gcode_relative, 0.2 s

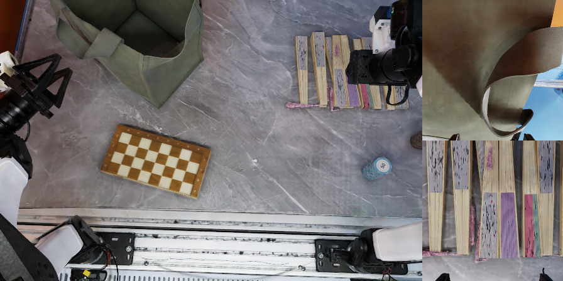R 385 -295 153, 42 0 -91, 0 -100 0, 64. L 328 327 239, 80 -60 -1, 2 2 100, 47. Camera -2 22 817, 31 2 -95, 3 -100 -1

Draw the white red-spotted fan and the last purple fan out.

T1 G91 G1 X0.0 Y0.0 Z0.0 A0.0 B0.0 C0.0 S64.1
T2 G91 G1 X-4.2 Y3.3 Z0.3 A0.0 B0.0 C0.0 S46.8
